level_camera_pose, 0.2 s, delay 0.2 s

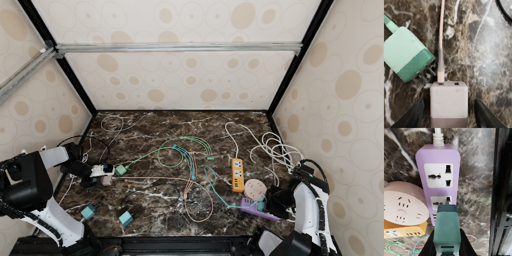R 291 708 194, -23 97 6, -29 -1 -96, 26. L -411 777 328, 41 91 3, 9 -1 -100, 62. Camera 798, 0 77 64, 100 0 0
R573677298477597506471499404026 L397694332541591503509499400062

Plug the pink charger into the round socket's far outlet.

R573677299478597506471500404000 L397694332541591503509499400023
